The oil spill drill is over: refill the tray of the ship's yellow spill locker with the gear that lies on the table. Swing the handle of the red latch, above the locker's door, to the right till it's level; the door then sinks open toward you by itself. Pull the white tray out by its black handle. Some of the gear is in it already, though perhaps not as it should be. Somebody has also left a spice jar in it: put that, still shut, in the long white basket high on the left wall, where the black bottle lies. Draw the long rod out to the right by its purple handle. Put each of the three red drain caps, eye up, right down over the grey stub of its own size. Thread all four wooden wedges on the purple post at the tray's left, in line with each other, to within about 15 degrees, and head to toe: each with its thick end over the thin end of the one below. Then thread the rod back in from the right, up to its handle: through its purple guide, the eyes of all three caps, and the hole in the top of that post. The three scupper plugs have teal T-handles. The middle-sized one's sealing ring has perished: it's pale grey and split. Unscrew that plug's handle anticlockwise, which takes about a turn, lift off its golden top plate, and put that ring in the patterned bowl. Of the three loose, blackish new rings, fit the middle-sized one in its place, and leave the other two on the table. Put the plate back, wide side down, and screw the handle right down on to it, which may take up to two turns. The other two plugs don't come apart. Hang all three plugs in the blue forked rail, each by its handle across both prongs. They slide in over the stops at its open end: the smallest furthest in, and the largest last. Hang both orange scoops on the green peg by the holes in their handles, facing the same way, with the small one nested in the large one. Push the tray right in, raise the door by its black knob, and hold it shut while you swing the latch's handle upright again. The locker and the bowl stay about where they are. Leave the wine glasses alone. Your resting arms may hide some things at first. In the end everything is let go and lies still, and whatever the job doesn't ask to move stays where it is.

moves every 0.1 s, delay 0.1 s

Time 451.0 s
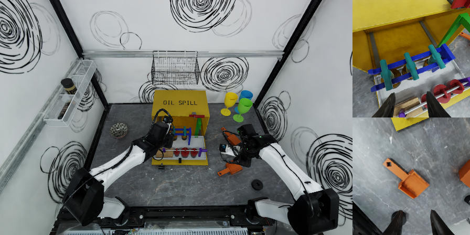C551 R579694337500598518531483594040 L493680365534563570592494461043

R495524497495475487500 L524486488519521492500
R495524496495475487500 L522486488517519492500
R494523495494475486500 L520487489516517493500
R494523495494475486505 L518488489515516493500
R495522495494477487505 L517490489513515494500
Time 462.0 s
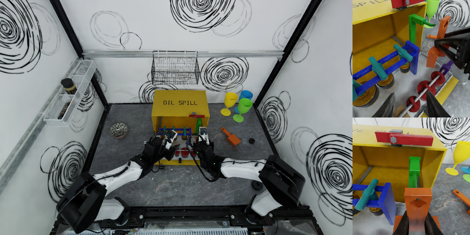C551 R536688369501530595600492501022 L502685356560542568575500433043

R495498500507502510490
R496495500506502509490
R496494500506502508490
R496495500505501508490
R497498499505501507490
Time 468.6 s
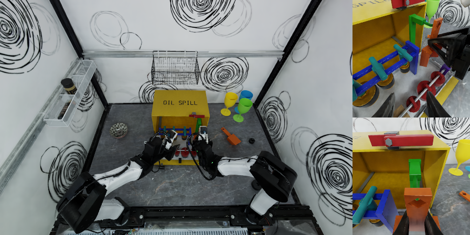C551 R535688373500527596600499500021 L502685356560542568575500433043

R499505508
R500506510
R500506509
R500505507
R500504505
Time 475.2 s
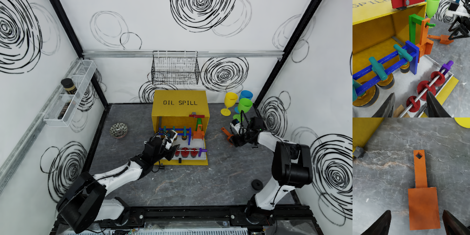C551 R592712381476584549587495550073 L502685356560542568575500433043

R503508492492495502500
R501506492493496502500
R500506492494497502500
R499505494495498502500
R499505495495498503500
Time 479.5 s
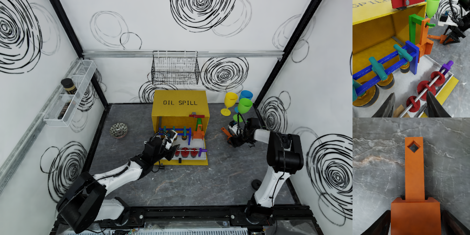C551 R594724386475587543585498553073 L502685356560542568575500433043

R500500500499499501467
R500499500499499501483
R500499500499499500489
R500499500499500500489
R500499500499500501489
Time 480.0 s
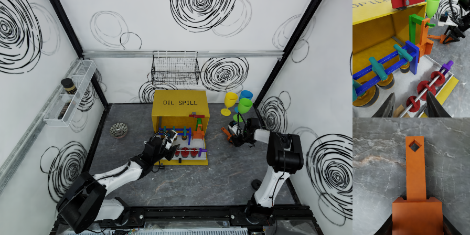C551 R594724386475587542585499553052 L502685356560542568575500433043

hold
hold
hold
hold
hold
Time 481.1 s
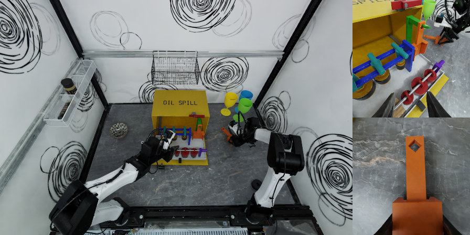C551 R592721384473587541586503550052 L500681351564543564573490433043

R468456491514512515490 L497480479478502487500
R463460483512513518490 L497477479478502485505
R463458486513512519490 L498476481479502485505
R470460492513511518490 L499482483481503487500
R471461492512510518490 L499485484480503488500
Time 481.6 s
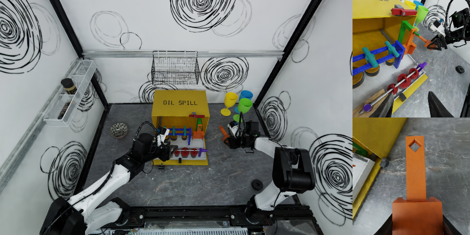C551 R580710376464578551590515540052 L498672346572543554569465437047

R469462490511509520490 L499483484481503487500
R471464491510508518490 L500482486483502488500
R470462490510507520490 L500480486483502487500
R470461490509506521490 L501479487483502486500
R473464491509505519490 L500481489485502487500
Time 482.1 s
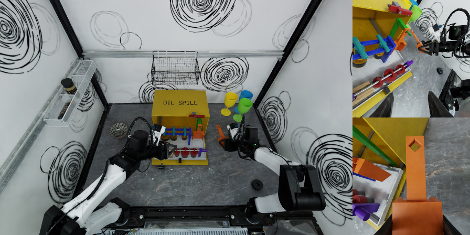C551 R569701368454567558589533533052 L497667342579542545562444445047

R472462490508505521490 L501479488484503486500
R471461488508505522490 L502478488483503486500
R475465490507504520490 L502479490485503487500
R474462489507503521490 L502478490485503487500
R472461489506503523490 L502478489484503486500
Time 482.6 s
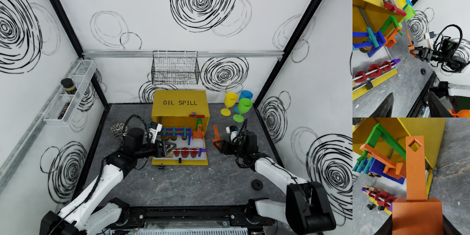C551 R559694362443555561581551529052 L497661339585536539552428454047

R476465490506502520490 L502480491486502488500
R475462489506501521490 L503479491486502486505
R474459488505501523490 L503478493485502485505
R478464489506501520490 L502480495489502487500
R477461487505500522490 L503482496489502488500
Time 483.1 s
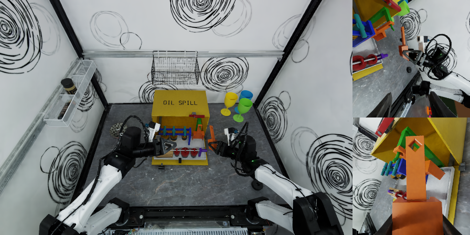C551 R548686355431541560566570527052 L498656336590529532538413470052

R476459487504499524490 L503484496489502488500
R480463489505499520490 L502487496491502490500
R478460487504498522490 L502490497491502490500
R477457485503497524490 L503493497490502490500
R482462487504498520490 L502496498492502492500
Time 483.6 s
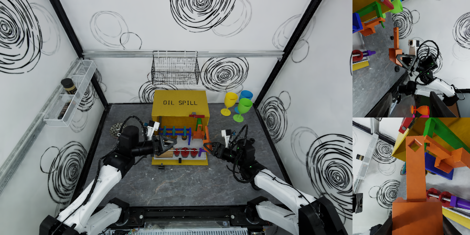C551 R540679350423530556550583525052 L499651336593521529528406478052

R481459486503497522490 L503497499492502493500
R478456484502496524490 L503498500492502493500
R483462486503497520490 L502500500493501495500
R483460485502496521490 L503503501493501495500
R482460484500496523490 L504505502492501495500
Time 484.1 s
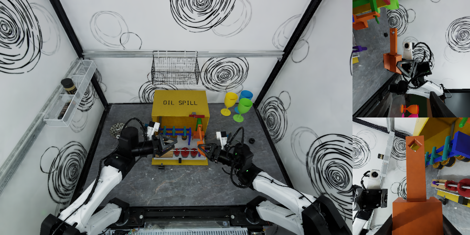C551 R529671342413514548527594521052 L500649335595515527519403487052

R476457479498492525490 L504508502492502496500
R477458480497492525490 L504509502493502498500
R486462486499495521490 L503508501495502499500
R489463488500496520490 L502506500497501500500
R491464489501497518490 L502506499497501500500
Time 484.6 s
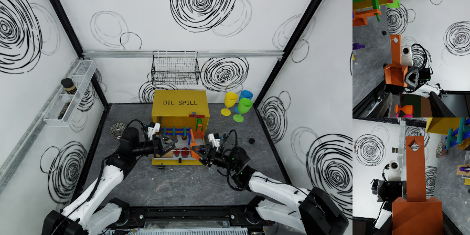C551 R520665335407502537507599513052 L501651336596513526515401492052

R491466489501497517490 L502506499
R494467490501498516490 L501506500
R497468494503499514490 L501506500
R498471496503500512490 L501505500
R498474496504500511490 L501504500
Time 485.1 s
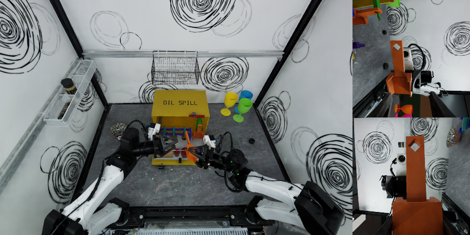C551 R515661331405494529495600504052 L501651336596513526515401494052

R497475495504500510490
R496475496504500510490
R497474497505500510490
R499474499506502509490
R501472500507502509490
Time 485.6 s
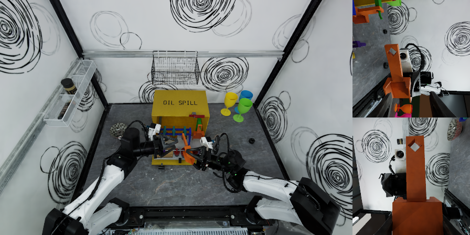C551 R512662329404493526493600499052 L501652336596513525515401495052

R502470500507503509490
R503471501508503509490
R503471501508503509490
R503472501508503509490
R503474500507503508490
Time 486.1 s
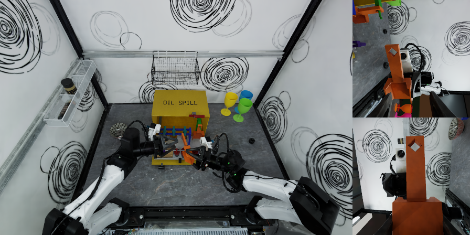C551 R512661329404492526492600499052 L501652336596513525515401495052

R503479500506502506490
R503486499504501504490
R502492500502501502490
R501498500
hold
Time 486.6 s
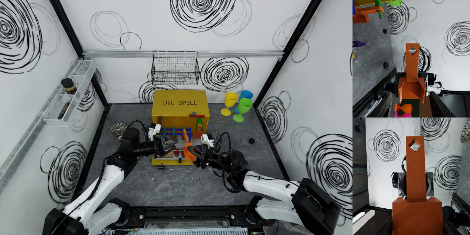C551 R512655329405484527485599506052 L501652336596513525515401495052

hold
R500502499
R500502500
R499503500
R499504500
R499504500
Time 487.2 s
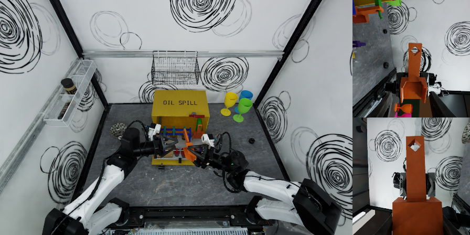C551 R513654329405483528484599506052 L501652336596513525515401495052

R499503500
R499502500
hold
hold
hold
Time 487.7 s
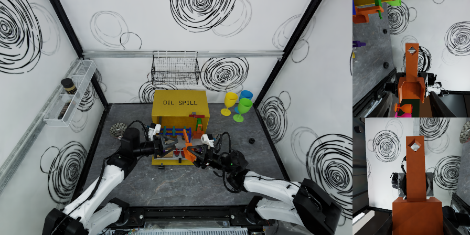C551 R512655329405485528485599505052 L501652336596513525515401495052

L504499502501500500500
L507498504
L514498507502500499500
L518495510503499498500
L514492510504498498500
L512489510504497498500
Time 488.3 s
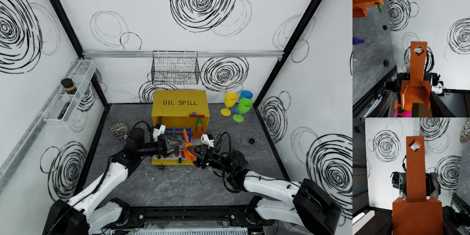C551 R512655329405484528485599505052 L506655336597514521516401496052

L510487510504496498500
L510487509504497498500
L509486510504497498500
L508485510504497498500
L509484509504497497500
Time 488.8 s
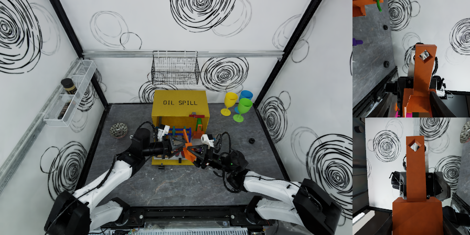C551 R512655329405484528485599505052 L510657337597515521516401496052

L508485508504497497500
L508486508503498498500
L507487507503498498500
L505486507503498498500
L503486505503498498500
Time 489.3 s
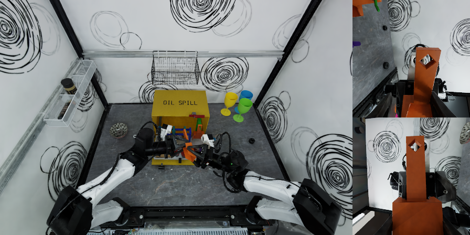C551 R512655330405484528485599505052 L513657338597515521516401496052

L503486505503499498500
L503486504503499498500
L503486504503499498500
L503486504503499498500
R500501498 L502487503502499498500
R499504498 L501490503
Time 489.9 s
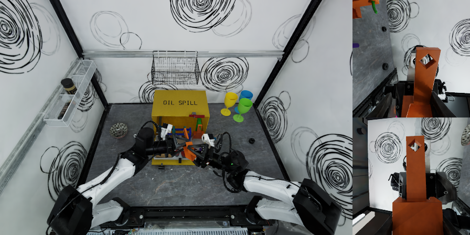C551 R513653330406483530484598507052 L514656338597514522516401495052

R499507497 L501493502
R498508497498498498490 L500495502
R498508497498498498490 L500495502
R498509497498498498490 L500496502
R498509497498498498490 L500496502
R498509497498498498490 L497497500
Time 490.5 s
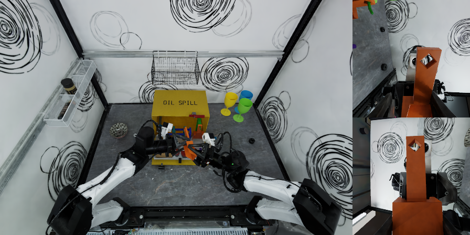C551 R513652330406481530483598508052 L514655338597514522515401494052

R498509497498498497490 L494498499
R498510497498498497490 L487498496500500500500
R498510497498498497490 L482498494
R498509498498498497490 L481498492500501501500
R500508500498500498490 L480497494
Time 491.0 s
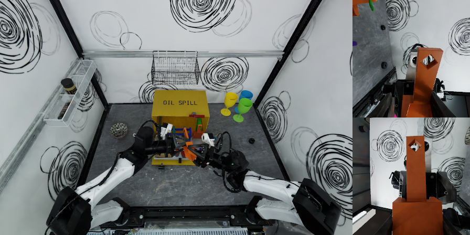C551 R513652329406481528483598508052 L513655338597514521516401496052

R501508504497502498490 L480496497
R503504506498504499490 L483499495
R505492506502505503490 L487506492
R505487505504504505490 L490510491498503502500
R505486505504504505490 L490511492499502502500
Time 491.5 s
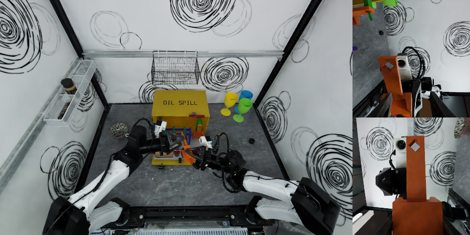C551 R511658328404489525489599502052 L507650339596511525514401493052

R505486504504503505490 L490511492
R504489503503503504490 L492512492498502502500
R503492501502502503490 L494514492498503502500
R501495500 L496516491497503503500
R501497500 L496516491497503503500
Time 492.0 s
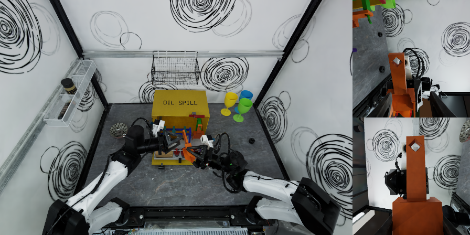C551 R512655329405484527485599505052 L506648339596510526513401492052

L496516492497503503500
L496516492497503503500
L496516493497502503500
L497514494497502502500
L498510496
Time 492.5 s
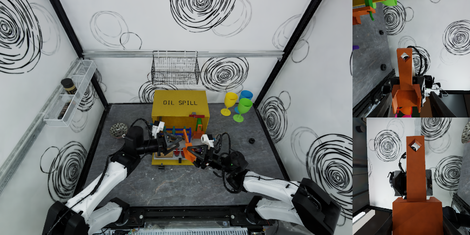C551 R512654329405483528484599506052 L505650337596512524514401493052

L499505499
hold
hold
hold
hold
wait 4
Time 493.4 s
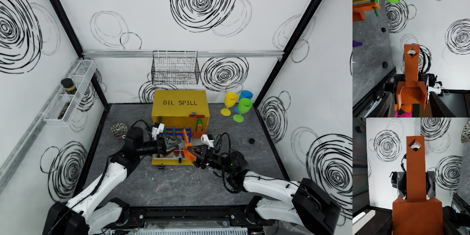C551 R512655329405484528485599506052 L504652336597513523515401494052

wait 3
L502499502501499500500
L504500503
L508500504501498501500
L510500506
L512500506
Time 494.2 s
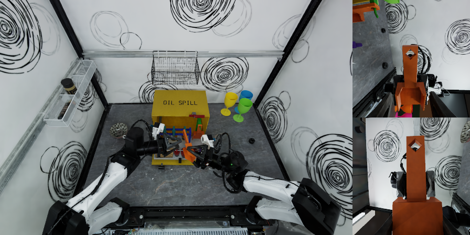C551 R512655329405484528485599505052 L505653337596513523515401494052

L512497507
L512494507502498499500
L512492507502498499500
L511490507502498499500
L511490507502498498500
